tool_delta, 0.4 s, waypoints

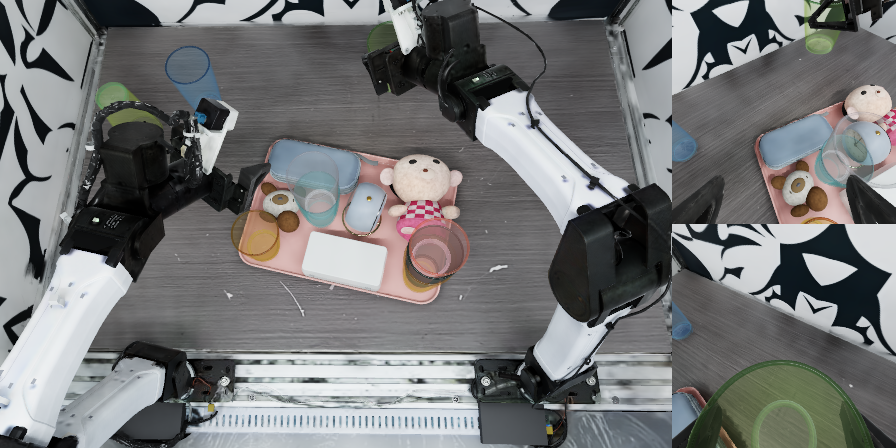R 66 649 510, -44 54 72, 86 0 52, 81. L -167 643 323, 53 54 66, 79 -1 -62, 89. Camera 873, -3 95 31, 100 3 0

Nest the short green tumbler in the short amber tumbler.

R523426458499502500494 L487437470516497490501
